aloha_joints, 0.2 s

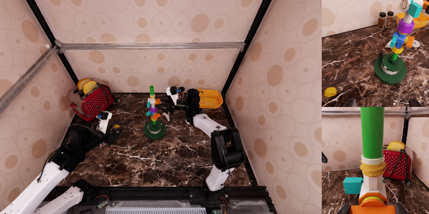R joints 19 99 66 30 -65 -1, 396 -49 289, 19 98 -1, 98 -19 -2, 46. L joints -27 45 44 -23 6 -4, 259 156 264, 77 -50 -40, -50 -86 11, 54. Camera -131 -52 878, 64 -1 -77, -1 -100 1
[-0.478, 0.779, 0.773, -0.408, 0.099, -0.067, 0.61, 0.335, 1.727, 1.159, 0.530, -1.137, -0.026, 0.51]

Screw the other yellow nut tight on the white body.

[-0.361, 0.804, 0.800, -0.594, 0.189, 0.007, 0.61, 0.335, 1.727, 1.159, 0.530, -1.137, -0.026, 0.39]
